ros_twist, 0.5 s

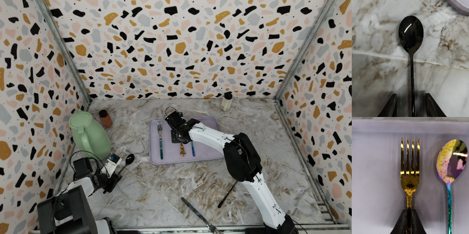R 457 28 19, 48 4 -88, 9 -100 0, 5. L 258 328 14, 54 -33 -78, -52 -85 0, 40. Camera -111 68 875, 64 -2 -77, -2 -100 0

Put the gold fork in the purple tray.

right_twist: {linear: {x: -0.001, y: 0.004, z: 0.000}, angular: {x: 0.01, y: 0.00, z: 0.02}}
right_gripper: {position: 0.040}
left_twist: {linear: {x: 0.000, y: 0.000, z: -0.007}, angular: {x: 0.00, y: -0.01, z: 0.00}}
left_gripper: {position: 0.000}
